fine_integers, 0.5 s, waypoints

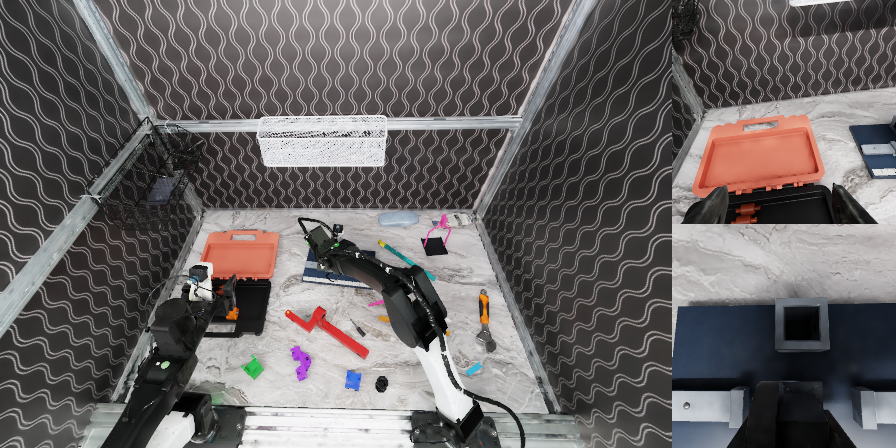R 453 -11 68, 56 -4 -83, -11 -99 -3, 39. L 294 285 224, 98 -6 -20, -8 -99 -8, 69. Camera -82 -44 870, 66 4 -75, 3 -100 -3
45312,-1081,6792,29925,-1776,9136,3905,29402,28503,22402,-24204,1699,-19739,6932

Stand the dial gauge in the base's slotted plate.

45522,-1046,6066,29965,-1868,9105,0,29398,28520,22433,-24205,1713,-19733,6962
